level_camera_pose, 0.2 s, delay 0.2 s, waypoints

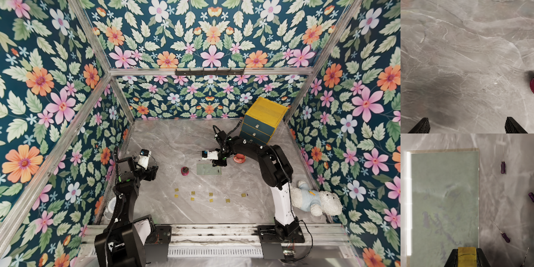R 75 880 473, -41 91 -2, 0 2 100, 17. L -270 781 406, 19 66 73, 97 -1 -25, 69. Camera 906, -1 78 63, 100 1 0
R519720368459591498500502600017 L433695352519566573597499475069

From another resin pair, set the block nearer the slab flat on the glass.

R519720368459591499501501600023 L432696352519566573597500475070
